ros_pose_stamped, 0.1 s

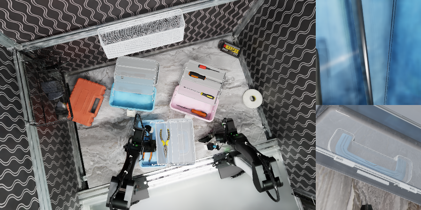R 149 -158 46, 12 88 -46, 95 4 32, 0. L 184 97 26, -14 -62 -77, -15 -76 64, 15. Camera 212 85 1246, 17 -4 -98, -26 -97 0
right_pose: {position: {x: 0.1489, y: -0.1576, z: 0.0457}, orientation: {x: -0.529, y: -0.673, z: -0.445, w: 0.264}}
right_gripper: {position: 0.0000}
left_pose: {position: {x: 0.1843, y: 0.0966, z: 0.0260}, orientation: {x: 0.936, y: -0.093, z: -0.041, w: 0.337}}
left_gripper: {position: 0.0153}

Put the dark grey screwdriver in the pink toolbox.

right_pose: {position: {x: 0.1490, y: -0.1575, z: 0.0460}, orientation: {x: -0.529, y: -0.672, z: -0.446, w: 0.264}}
left_pose: {position: {x: 0.1871, y: 0.0921, z: 0.0214}, orientation: {x: 0.928, y: -0.098, z: -0.038, w: 0.358}}
left_gripper: {position: 0.0146}
